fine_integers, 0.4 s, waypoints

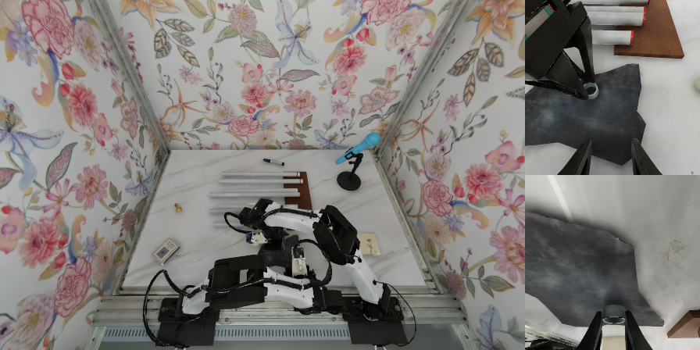R 212 -11 23, -6 -34 -94, 99 -16 0, 20. L 139 -53 39, 81 7 -59, 8 -100 -1, 37. Camera -133 63 887, 63 0 -77, -1 -100 0
21232,-1136,2331,22022,18741,-3880,2008,13898,-5340,3897,-27571,-997,-14062,3707

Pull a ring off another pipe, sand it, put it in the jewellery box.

22558,-1775,3279,22406,18365,-3909,0,13899,-5337,3888,-27561,-984,-14052,3740
